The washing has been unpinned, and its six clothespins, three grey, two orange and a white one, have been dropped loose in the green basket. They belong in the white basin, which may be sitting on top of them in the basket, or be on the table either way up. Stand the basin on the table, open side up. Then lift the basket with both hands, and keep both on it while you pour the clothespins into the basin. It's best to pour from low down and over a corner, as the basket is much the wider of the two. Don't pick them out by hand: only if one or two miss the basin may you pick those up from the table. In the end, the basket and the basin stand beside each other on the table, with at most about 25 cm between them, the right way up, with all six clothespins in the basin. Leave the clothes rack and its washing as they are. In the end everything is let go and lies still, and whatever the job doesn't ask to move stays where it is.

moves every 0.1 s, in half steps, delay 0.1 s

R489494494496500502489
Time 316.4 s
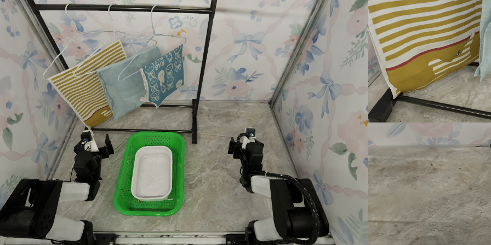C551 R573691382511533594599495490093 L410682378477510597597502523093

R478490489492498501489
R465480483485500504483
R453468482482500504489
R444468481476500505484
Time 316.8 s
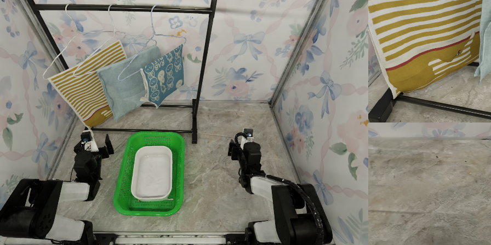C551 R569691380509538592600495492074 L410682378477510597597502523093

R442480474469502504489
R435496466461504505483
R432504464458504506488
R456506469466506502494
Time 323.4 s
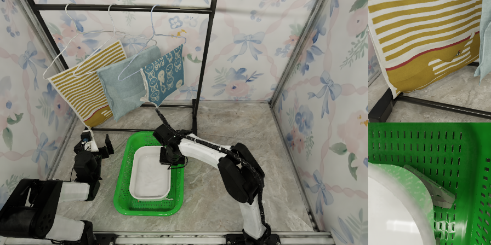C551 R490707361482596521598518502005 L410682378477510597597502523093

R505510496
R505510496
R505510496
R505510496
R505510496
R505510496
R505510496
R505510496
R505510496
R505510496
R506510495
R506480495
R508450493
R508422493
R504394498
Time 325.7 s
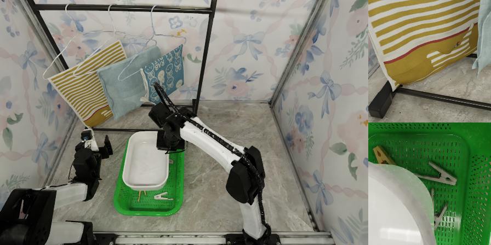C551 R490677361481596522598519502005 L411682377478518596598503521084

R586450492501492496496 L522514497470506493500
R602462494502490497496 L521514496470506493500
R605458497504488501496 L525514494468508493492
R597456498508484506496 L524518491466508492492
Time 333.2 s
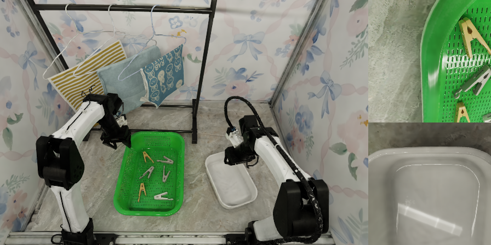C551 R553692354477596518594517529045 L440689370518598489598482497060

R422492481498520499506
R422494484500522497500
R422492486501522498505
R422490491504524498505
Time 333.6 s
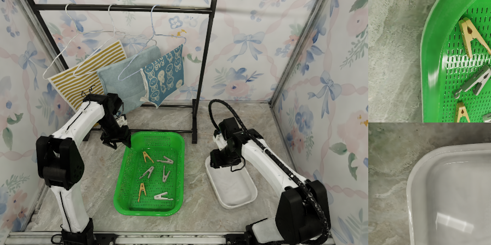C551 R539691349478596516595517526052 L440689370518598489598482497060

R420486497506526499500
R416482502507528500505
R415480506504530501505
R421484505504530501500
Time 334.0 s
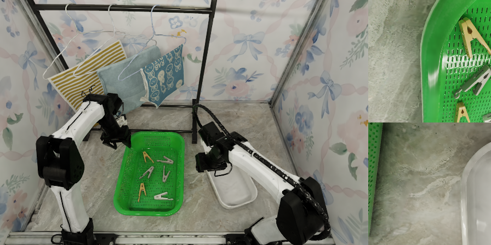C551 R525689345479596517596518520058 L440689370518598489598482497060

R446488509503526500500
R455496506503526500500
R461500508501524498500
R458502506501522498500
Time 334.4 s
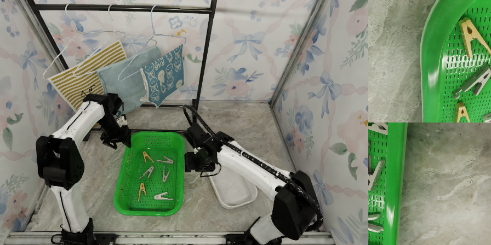C551 R515688344480596519598519510060 L440689370518598489598482497060

R462500507501518498500
R470500507502516497500
R474498508504514498500
R478500506504512498500
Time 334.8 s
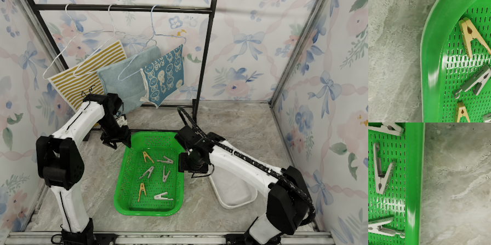C551 R510688343481596518598519503060 L440689370518598489598482497060

R480500507502512497500
R478500509502512497500
R478500509502510497500
R485502506504508495500
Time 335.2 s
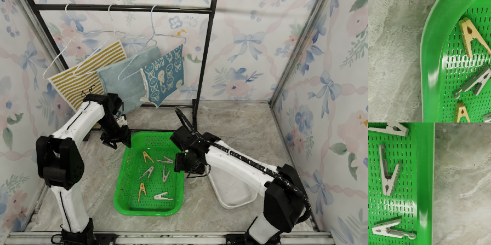C551 R507689343481596518598519499060 L440689370518598489598482497060

R492500507504506495500
R496500509505504496500
R496498509505504496500
R496498509505502496500
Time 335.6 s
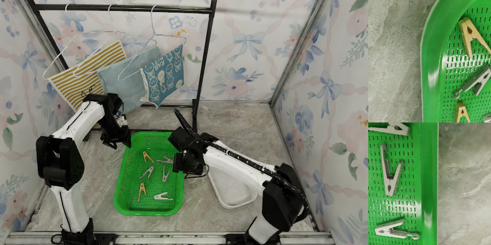C551 R506689342481597518598519497060 L440689370518598489598482497060

R496498509505502496500
R497500508
R498500506
hold
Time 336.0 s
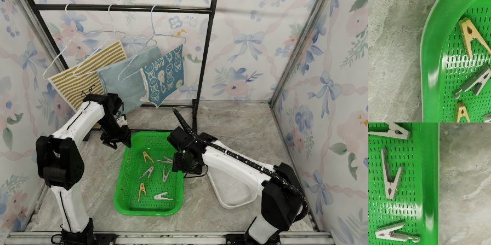C551 R506689343483596520598518497060 L440689370518598489598482497060

hold
hold
hold
hold
R495522504500500500490 L506520499500500500490
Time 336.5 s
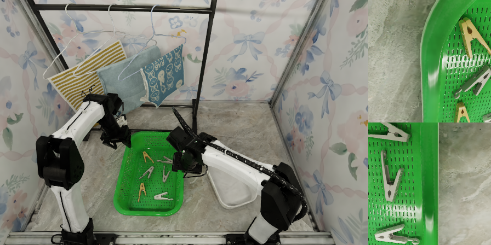C551 R506689344483596521598518497060 L440689370518598489598482497060

R491542508500500500490 L510540497500500500490
R492542507500500500495 L510536497500500500494
R495550506 L510532503
R495546506 L513526510507500500500
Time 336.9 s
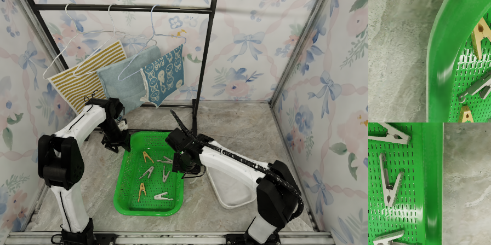C551 R504692345484596521598518497050 L439695368518597486598482498050

R494546508 L514530505506500499500
R497544508 L514526505506500499500
R499534504 L511516508506500499500
R500528503 L510512510506500499500
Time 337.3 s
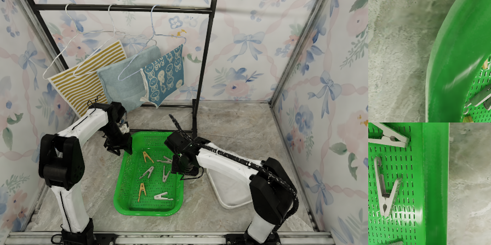C551 R503698346483596521598518497050 L440700368518598486598482499050

R502526504 L510512507
R503530502 L510516503
R503534502 L510518500
R504534501 L510516503
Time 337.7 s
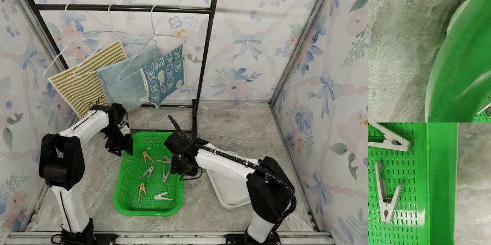C551 R502700347483596522598518497050 L441702368518598488598482499050

R506528502 L509512504
R507520500 L509506504
R508516499 L508502503
R510514497497500498460 L507502500502500501460
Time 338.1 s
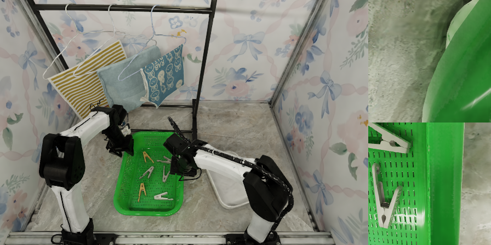C551 R502702347483596522598519497050 L441704368518598489598482498050

R511516496497500498460 L506502499502500501460
R511516496497500498470 L506502499502500501469
R508514496498500499484 L504500501500500500483
R506512495498500499485 L504500501500498500484
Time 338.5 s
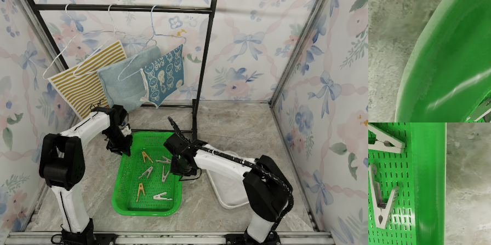C551 R502702347483596522598518497016 L442704368518598489598482498017

R506512495498500499485 L504500501500498500484
R506512495 L504500501
R508512496 L504500501
R508512496
R508512496
R506512495
R506512495
R508512496
R508512496
R508512496
R506512495
R506512495
R508512496
R508512496
R505482496 L501476498
R501452496 L499452494
R505418484501500496490 L503420482503498500490
R507388470504500495490 L506392469505498496490
R521372463510498493490 L517374460512498494490
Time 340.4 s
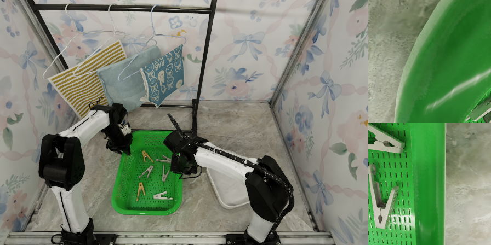C551 R502697347484597521599517497016 L442700368519597489598480498017

R533364460514498491490 L530368457516498492490
R549370465517498488490 L551378463518496489490
R562378471518498486490 L560390470520496487490
R572390484522496484490 L572402482521496486490
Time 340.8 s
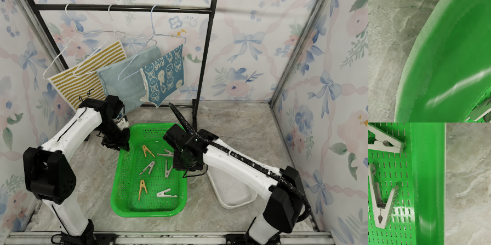C551 R507677342488595528599512500016 L447681362524597496597476498017

R578396496525496484490 L577406491524494485490
R578410509525494484490 L576420502524492485490
R577420521525492484490 L574432511525490487490
R565436527524492485490 L564444518524492488490
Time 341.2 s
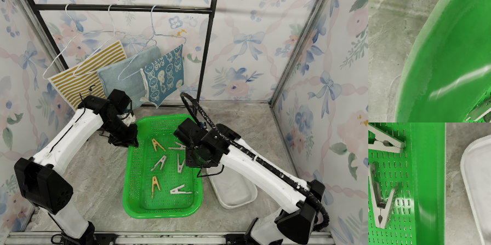C551 R520663340495593536600505502016 L459669359531595506595469497017

R565442534526492485490 L567452528525492487490
R566444542529492485490 L569454537528492486490
R565446544529492485490 L567456541528492486490
R564444551530490483490 L569458547529490485490
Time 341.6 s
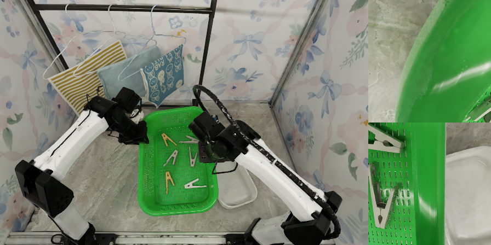C551 R530656342499590543600498506016 L470665360537592514593463498017

R566444555530490480490 L572460554530492483490
R564444558530492480490 L571462559530492483490
R566444562531492479490 L575464567532494481490
R569442565531494479490 L580466573532494481490
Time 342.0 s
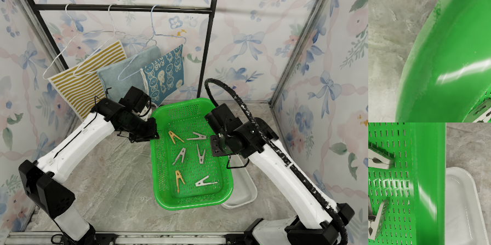C551 R540650348503586551599491510016 L480662364542588524590457499017

R567444563531494479490 L579466575532496481490
R568442566532494477490 L581464579533496480490
R568438569534494475490 L583464583534494478490
R565438567534494475490 L580464580534494478490
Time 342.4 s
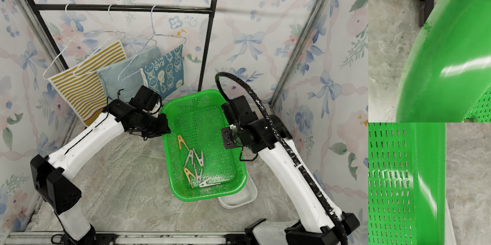C551 R551645355508581558598482511016 L491661370548582532587450497017

R565436567534494475490 L580464583534494478490
R564434568537494475490 L582462584535494477490
R561436566535494477490 L577462584534494478490
R561436566537492475490 L577462584537492478490
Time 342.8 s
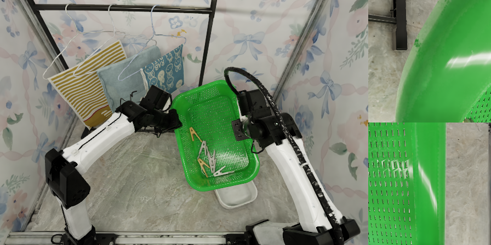C551 R561641363515575565595472511016 L502660379555574540582443494017

R559438567538492476490 L579462585537492478490
R555440564537492478490 L573462583536492479490
R556438562540490477490 L576458582538492479490
R552436557541490476490 L569456577541490479490
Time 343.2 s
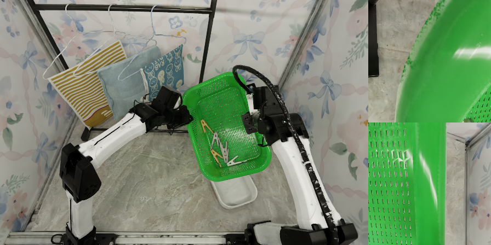C551 R571638370519567572592462511016 L514661387560565547577436491017

R546438552541490479490 L563454573540490480490
R533438540537492481490 L549450562538492483490
R527436533539492482490 L541448556538492483490
R525436527539494482490 L534446551538492483490
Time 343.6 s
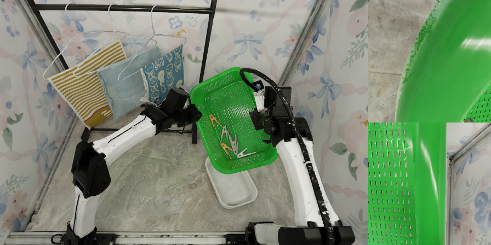C551 R578636376521559578589455509016 L522662393562556554573432487017

R524438521536494482490 L535448547536492485490
R521442518533494483490 L533454543534494485490
R517446518530494483490 L528456539531494486490
R515448516529496485490 L525458537528494486490
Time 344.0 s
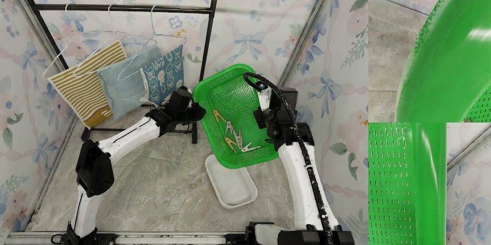C551 R582634378522551583587451507016 L526660397563549560570431482017

R512448511525496487490 L519458532526494489490
R506450502529496485490 L516460525528494486490
R504450495534496481490 L517462520533494483490
R502452491534496481490 L517464518533496483490
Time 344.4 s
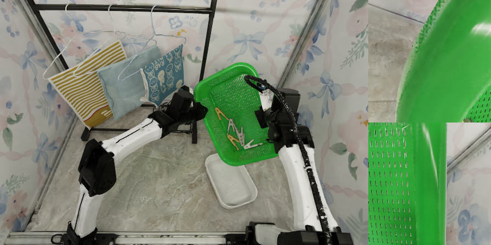C551 R583634379523546586585448505016 L529661398564544563568430479017

R499444494530496483490 L508454519531494486490
R496434502528494486490 L502438521528494489490
R495434504526494489490 L499436522526494492490
R495442504522496491490 L496442519522494494490
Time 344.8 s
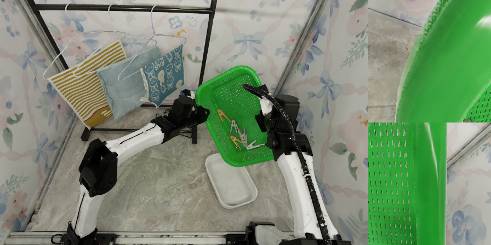C551 R584635378525542587583445503016 L531663398566539564565428476017

R493444502522496491490 L497446518522494494490
R493446502520496493490 L497448518519494494490
R494452501518496493490 L496454515518496496490
R496464499514498495490 L494464511514496498490
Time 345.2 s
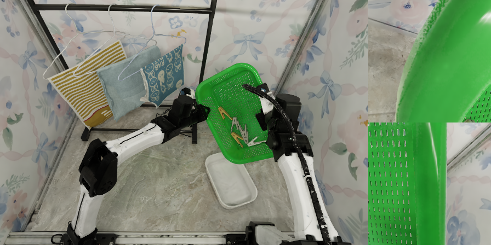C551 R584632378525537589582443501016 L531660400566534567564428474017

R494476501510498497490 L494476508507496500490
R496486499 L494486505
R496494502 L493494502
R496502502 L493504502
